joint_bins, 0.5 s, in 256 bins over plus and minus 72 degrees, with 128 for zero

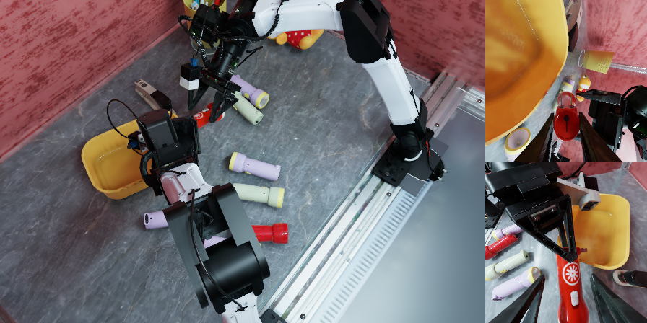R joints 20 125 104 -51 -50 -58, 406 -23 121, -7 78 -63, 99 -1 -12, 61. L joints -25 104 60 10 28 -79, 402 24 114, 45 -74 -50, 36 -36 86, 31. Camera -27 365 862, 32 -40 -86, -77 -63 0

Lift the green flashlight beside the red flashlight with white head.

128 106 108 133 168 193 128 131 125 153 84 106 165 0
